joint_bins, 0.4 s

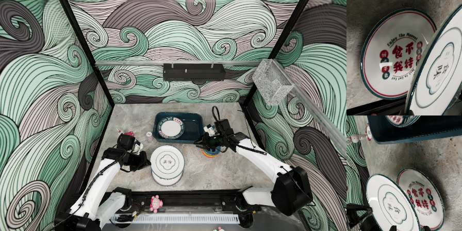R joints 22 78 55 -32 -39 49, 264 -80 173, 19 75 -63, -16 -61 -77, 25. L joints -9 55 44 -62 31 -31, 163 184 142, 15 -57 -81, 22 -78 59, 4. Camera -125 53 884, 65 0 -76, 0 -100 0

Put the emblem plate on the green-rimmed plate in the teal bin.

160 99 109 131 150 156 67 128 128 128 128 129 127 0
